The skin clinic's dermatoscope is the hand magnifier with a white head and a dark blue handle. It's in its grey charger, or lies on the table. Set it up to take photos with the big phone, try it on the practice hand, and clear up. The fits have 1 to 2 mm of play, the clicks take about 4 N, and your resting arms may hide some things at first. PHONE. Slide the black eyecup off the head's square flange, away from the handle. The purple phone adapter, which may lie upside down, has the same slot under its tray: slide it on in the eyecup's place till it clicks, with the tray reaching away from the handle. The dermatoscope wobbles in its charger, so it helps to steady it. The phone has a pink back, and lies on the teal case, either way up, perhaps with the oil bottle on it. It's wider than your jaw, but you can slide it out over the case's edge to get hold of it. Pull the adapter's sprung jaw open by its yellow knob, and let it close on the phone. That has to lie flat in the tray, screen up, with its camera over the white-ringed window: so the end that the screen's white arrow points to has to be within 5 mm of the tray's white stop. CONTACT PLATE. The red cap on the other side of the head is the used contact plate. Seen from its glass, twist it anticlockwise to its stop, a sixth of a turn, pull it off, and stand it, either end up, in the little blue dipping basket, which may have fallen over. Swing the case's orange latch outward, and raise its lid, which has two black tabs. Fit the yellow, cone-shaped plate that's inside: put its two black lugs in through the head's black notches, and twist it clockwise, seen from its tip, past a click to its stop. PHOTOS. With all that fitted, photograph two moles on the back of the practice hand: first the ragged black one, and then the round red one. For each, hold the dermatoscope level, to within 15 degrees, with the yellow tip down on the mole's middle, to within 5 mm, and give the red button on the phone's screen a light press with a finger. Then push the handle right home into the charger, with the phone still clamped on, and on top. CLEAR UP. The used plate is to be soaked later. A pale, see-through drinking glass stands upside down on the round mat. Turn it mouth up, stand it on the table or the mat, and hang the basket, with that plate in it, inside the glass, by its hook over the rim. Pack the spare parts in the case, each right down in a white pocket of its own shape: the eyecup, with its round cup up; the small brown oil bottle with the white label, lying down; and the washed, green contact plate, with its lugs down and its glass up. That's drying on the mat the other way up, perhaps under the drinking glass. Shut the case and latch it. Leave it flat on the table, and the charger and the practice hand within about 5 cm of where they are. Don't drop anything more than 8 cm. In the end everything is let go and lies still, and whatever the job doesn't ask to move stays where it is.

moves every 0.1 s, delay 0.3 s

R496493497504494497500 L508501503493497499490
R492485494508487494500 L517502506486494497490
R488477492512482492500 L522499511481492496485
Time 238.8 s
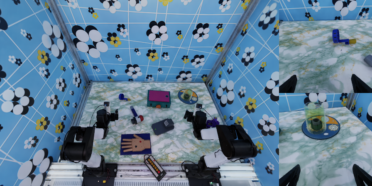C551 R600706376522544587597497477092 L444702378509541591600497492093

R487465495517479492500 L522493514480489496490
R484457499521477491494 L517497510478487496485
R482456498521475491494 L516505504475486497490
R480457496521474490494 L515513500472486497486
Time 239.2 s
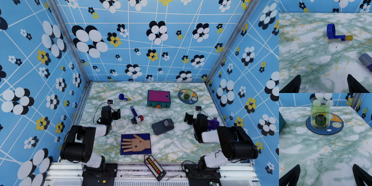C551 R598707372514543589599493487092 L451703381509552585600493494076

R478456494521474490500 L516516498470485498490
R476456492521473489495 L516514498471486498485
R475458490520473489500 L516511498471486498490
R474459487520473489496 L516510496471486498491
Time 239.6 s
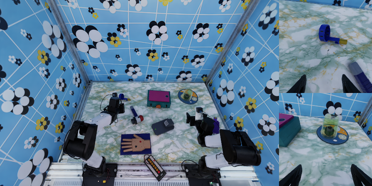C551 R596700371500532595599488504086 L458701385506565576599489503061

R473461485519473489500 L516510494471486499500
R472463482519473489495 L518509492471487499500
R472465480518474489500 L518509490470488499500
R471466478517474490494 L519509489470488498500
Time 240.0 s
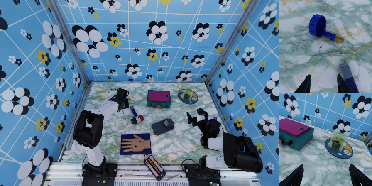C551 R591689368478516596594476525080 L467703390501583555598487518044

R471468476517474490500 L520508487469489497500
R471469475516474490494 L520508484468489497500
R471470474516474489500 L521507483468489498500
R470469472516475489494 L512506478474492499500
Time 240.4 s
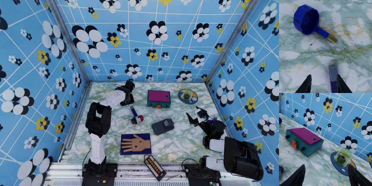C551 R584680363457504590583463541073 L475704395500593536595489530043

R470468471517475489500 L503505472480495501500
R469470469516476489493 L496504469484497502500
R469472468515476490495 L496500478489498502500
R467475466514477490492 L498499485493498502500
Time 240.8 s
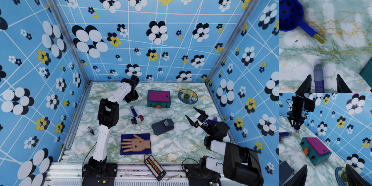C551 R576672356436496577568449553066 L482705398502599517591491540043

R466478465513477491494 L498500489494498501500
R473485473509482493500 L498501491495499501500
R475489474507484494493 L499502493497500501500
R474490472507484494493 L500502496
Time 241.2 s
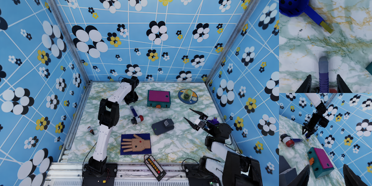C551 R567664346421492560549434556057 L481705393501600509591495542043

R475491474506485494500 L500502498
R474495472505486494495
R474500472503486495500
R474504473502487495500
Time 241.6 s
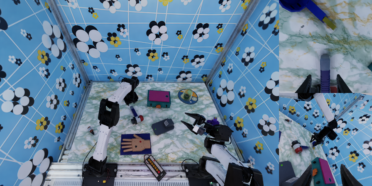C551 R559660336411492544534423555048 L481705392501600507590497543043

R474509473501487495500 L499502499
R474512472502487494500 L499501499
R475514474501488494500
R477518475502490494500
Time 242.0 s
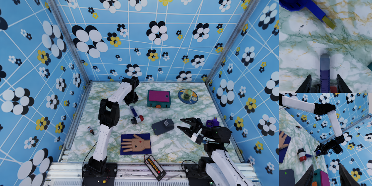C551 R550657325404493528520415548044 L481705392501600506590497543043

R477522475503490493500
R479523477503491493500
R480528477504491492500
R481532478505491492500
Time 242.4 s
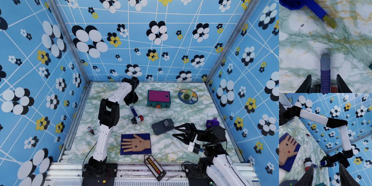C551 R542661314401497511507411544044 L481705391500600506590497543043

R484531480505491492500
R486535480506490492500
R488537482506490492500
R489536482505490492500
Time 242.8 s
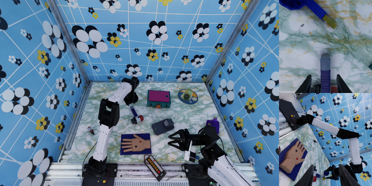C551 R535667305400503497496407537044 L481705391500600506590497543043

R493527487504493494500
R495522490504494495500
R496520491503495496500
R496521489502494495500
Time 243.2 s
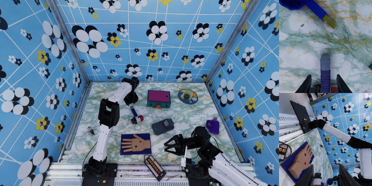C551 R531676300401510486487405529044 L481705391500600506590497543043

R497519490501495495500
R497515491501495496500
R498514492501496496500
R498514492500496496500
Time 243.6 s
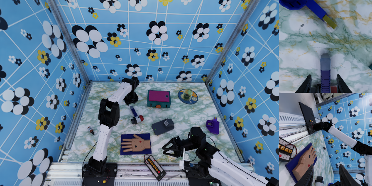C551 R530681297403514481482404523044 L481705391500600506590497543043

R498513492500496497500
R498513492499496497500
R499510494499497497500
R500506495
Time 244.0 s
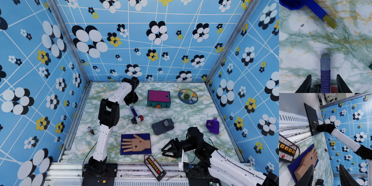C551 R529683296404516478479404519044 L481705391500600506590497543043

R500504496
R501503496
R501504496
R501504496498499498500
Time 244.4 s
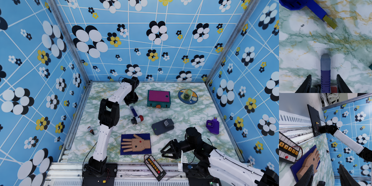C551 R528685295405518476477404518044 L481705391500600506590497543043

R500504497497499498500
R500503497
R500502499
hold
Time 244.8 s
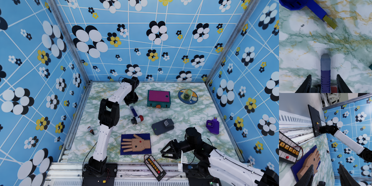C551 R528686294405519476477404518044 L481705391500600506590497543043

hold
hold
L501511499495500498500
L502519499492500496500
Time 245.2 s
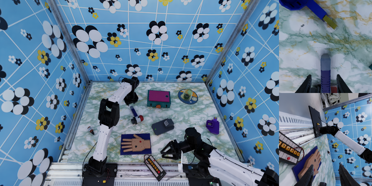C551 R528686294405519475476405519044 L481706391500600506590497543043

L503526500490500495500
L505527499489500494500
L504520499491500494500
L503513500494500495500
L502509500496500495500
L503509500497500496500
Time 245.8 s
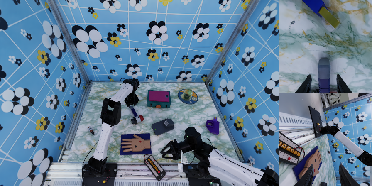C551 R528686294405519475476405519044 L482713391502600498591500542043

L502511501498500496500
L501514501498499497500
L501516500498499497500
L501514500498499497500
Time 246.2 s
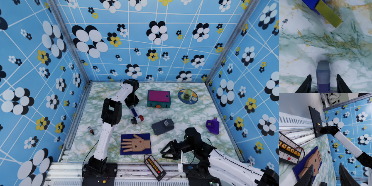C551 R528686294405519475476405519044 L483715391503600495591499542043

L501512501498499497500
L501508502499499497500
L501508501498499497500
L501508501498499497500
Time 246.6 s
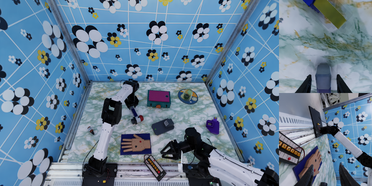C551 R528686294405519475476405520044 L483717390504600494591499542043

L501508500498499497500
L500507501498500498460
L500505501499500499460
L500503500499500499477
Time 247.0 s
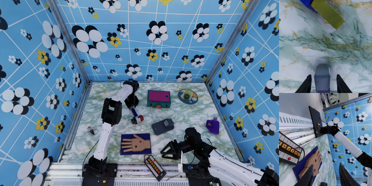C551 R528686294405519475476405520044 L483717390505600494591498542043

L500503500499500500477
L500502500500500500477
L500502500
L500502500
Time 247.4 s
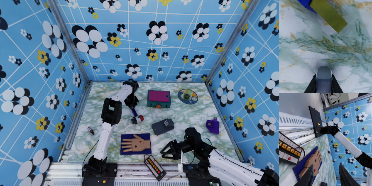C551 R528686294405519475476405520044 L483718391506600494591497542024

L499502500
L499502500
L499502499
L499502499
L499502499
L499502499
L499502499
L499502499
L500502499
L500502499
L500502499
L499493497
L498485495
L496475490
L494465484
L495457474500506499490
L498450466501513498490
L505445464504520496490
L511440466508525494490
L516441468510528493490
L520445469510530492490
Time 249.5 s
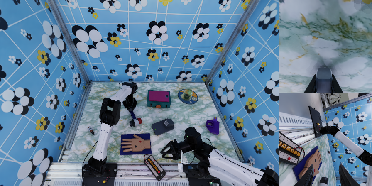C551 R528686294405519475476405519044 L480718384504599488592501540024

L520451469510530491490
L519454468509530491490
L518455467509530491490
L519455467509530490490
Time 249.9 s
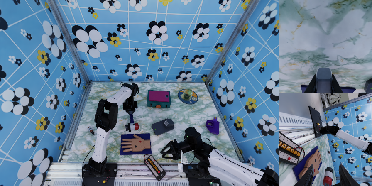C551 R528686294405519475476405519044 L482708372504599488599497513024

L519457466509530490490
L519459465509530490490
L519460464509530490490
L520462464509530490490
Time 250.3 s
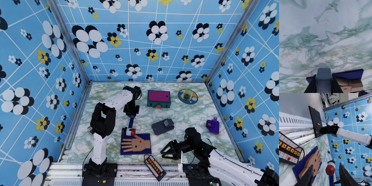C551 R528686294405519475476405519044 L486703361506599488599492485024

L519464464509530490490
L519466465508530490490
L518468465508530490490
L518469466508529490490
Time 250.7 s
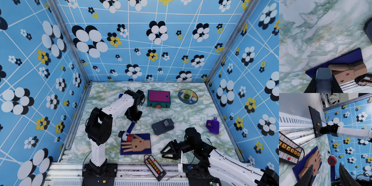C551 R528686294405519475476405519044 L490699351507599488591488461024

L517471465508529489490
L517471466508529489490
L517473467508529489490
L517474469508529489490
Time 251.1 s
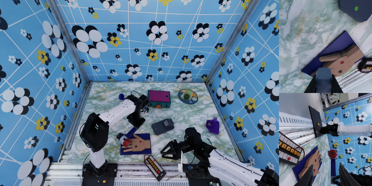C551 R528686294405519475476405519044 L495696338509599487573485434024

L516475470508529488490
L515476471507529488490
L514476473507529488490
L514477474507529488490
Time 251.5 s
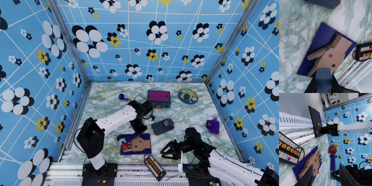C551 R528686294405519475476405519044 L498694329510599487554484417024

L514478474507529488490
L513478475507530488490
L513478476507530487490
L513478478507530487490
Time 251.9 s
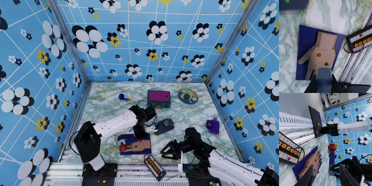C551 R528686294405519475476405519044 L501694320510598486528483406024

L512478479507529486490
L512478480507530486490
L511478480507530486490
L512478481507530486490
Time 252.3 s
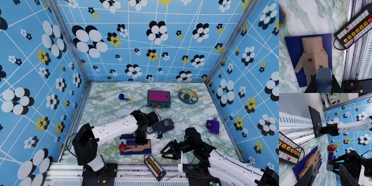C551 R528686294405519475476405519044 L504693312511598484496485401024

L512478482507530486490
L511477483506530485490
L511477483506530485490
L510477483506530485490
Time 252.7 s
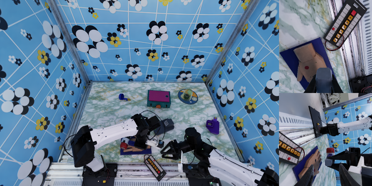C551 R528686294405519475476405519044 L505693307512598484468488406024

L511477483506531485490
L510477484506531485490
L510476485506531484490
L510476485506530484490
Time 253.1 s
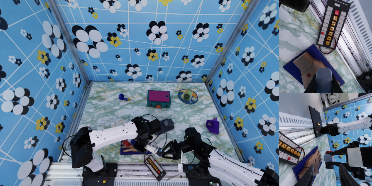C551 R528686294405519475476405519044 L507693302512598482443492418024

L510475485506531483490
L510475485506531483490
R492500510 L509475486505529484490
R486500518 L509475487505526484490
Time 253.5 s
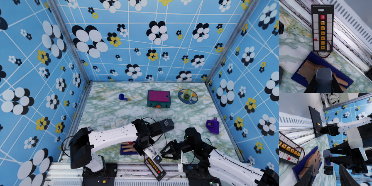C551 R528686294405519475476405519044 L508693299513597481422498437024

R481498523 L509476488505523485490
R484488519504500504500 L508476490504517486490
R485483517507500506500 L508476491503514487490
R487484516506500505500 L507477492503512488490
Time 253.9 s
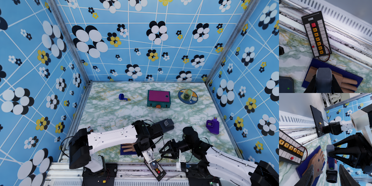C551 R527690296406522474471407525044 L508692296513597479409504458024

R487488515504500503500 L508477492503512488490
R488489514503500503500 L508476492502511488490
R489490512503500503500 L507476492502509488490
R490492511503500503500 L507476493502508488490
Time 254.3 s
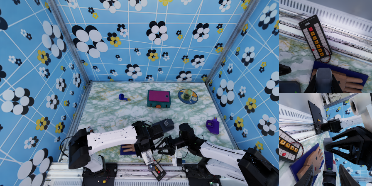C551 R523689301406521474473407523044 L508692295514597479405507470024

R490491511502500502500 L507476493502508488490
R490491510502500502500 L507476492502508488490
R491490509502500502500 L507476492502507489490
R493492506 L507477493502506489490
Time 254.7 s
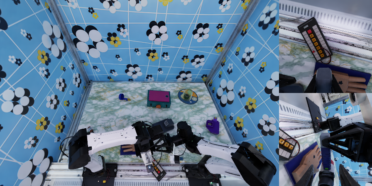C551 R521689304406521474473406522044 L509691294514597478403508477024

R495493504 L507477494502504489490
R496493504 L507477495501503489490
R496493503 L507477495501503490490
R496493503 L507479495501503491490
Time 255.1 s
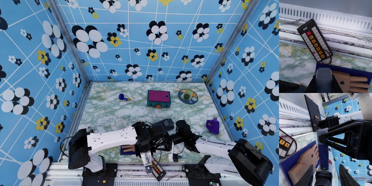C551 R519689305405520474474406522044 L509691294514597478402509481024

R497494502 L506484497501502493490
R498497501 L506489499501501495490
L505492501501500497490
L504495502
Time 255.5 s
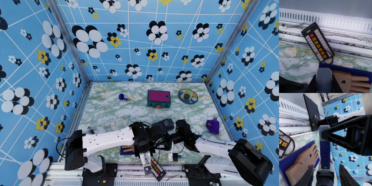C551 R519687306405520475475405521044 L509688292518596478403515483024

L503498501
hold
hold
hold
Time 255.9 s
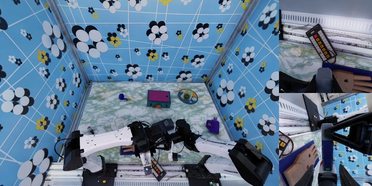C551 R518687306405519474475405521044 L510686292521595478403518484024

R490501497500500502500
R482502494499500504500
R478502494499500505500
R481500496500501505500
R486497499501502505500
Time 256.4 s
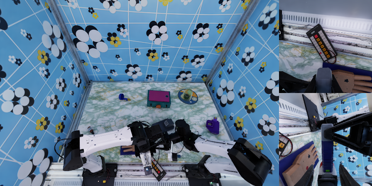C551 R517687305406519473475405521044 L510685292522595478403519484024

R492496500502503504500
R494497501501503503500
R494498500501503502500
R493501499
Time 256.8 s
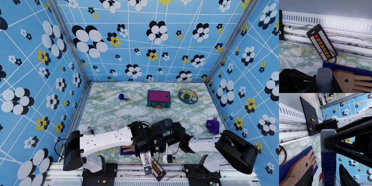C551 R510688303406516471478405522044 L511685292522595478403519484024

R492502499
R492501500
R493500501
R495498503
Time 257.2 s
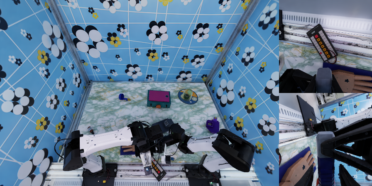C551 R508688302405514472479405521044 L511685292522595478403519484024

R497498503
R499498503
R499498502
R500498502
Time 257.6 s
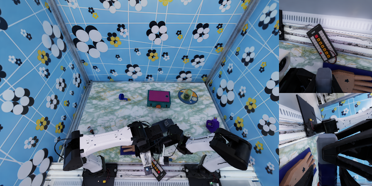C551 R506689302405515472479405522044 L511685292522595478403519484024

R500498502
R500499501501500501460
R500499501501500501460
R500499501500500501477
R500499501500500501476
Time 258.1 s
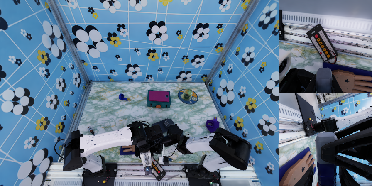C551 R506688302405514473479405522034 L511685292522595478403519484024

R500499501500500501476
hold
hold
hold
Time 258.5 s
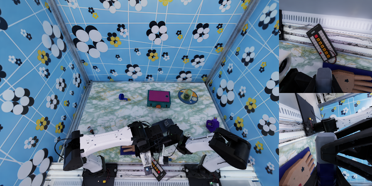C551 R506688302405514473480404521025 L511685292522595479403518484024

hold
L500500500500500500515
L500500500500500500515
L500500500500500500513
hold
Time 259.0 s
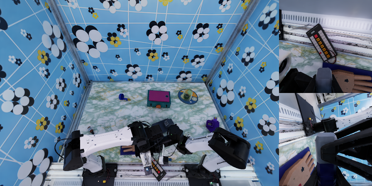C551 R506689302405514473480404521025 L510685292521595479403518484024

L498500500
L497500500
L497500500
L498500500
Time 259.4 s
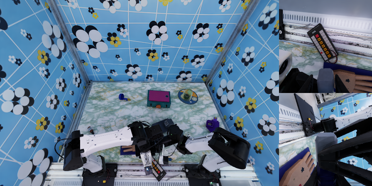C551 R506688302405514473480405523025 L511685292522595479403519484037

L495491502
L492481504
L491471506
L490467507
R508498512499500499490 L490477504
R516496524498501498490 L490488500
R522494535497501497490 L492496498
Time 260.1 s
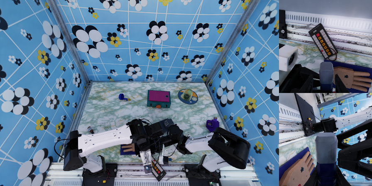C551 R506688302405513473480404521025 L510680293522595479403519484037

R517492526497500498490 L495497499
R519492521494498497490 L497496500
R524495519490498495490 L498496500
R528493524487499494490 L499496500
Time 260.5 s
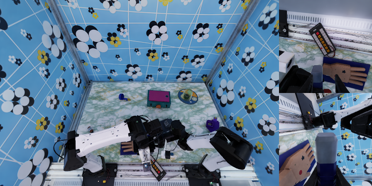C551 R510688311404514477481405523025 L509677294521596479403518485037

R521494517489499495490 L500496499
R522495508483499493490 L501496499
R525498503477500490490 L500497499
R527495502472503489490 L500498499
